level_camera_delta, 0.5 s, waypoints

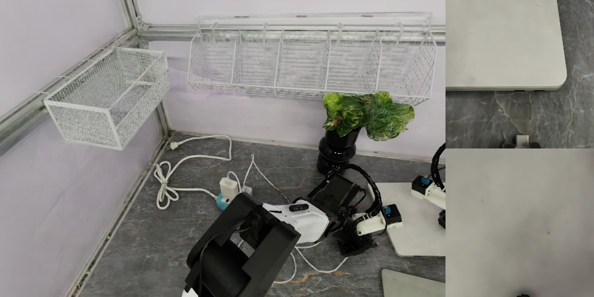R 493 610 341, 6 94 32, 79 -24 56, 0. L 311 627 311, 77 63 -3, -6 2 -100, 10. Camera 640, -5 68 73, 100 7 0

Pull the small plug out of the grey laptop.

R500512493496500501500 L483500500496501503514
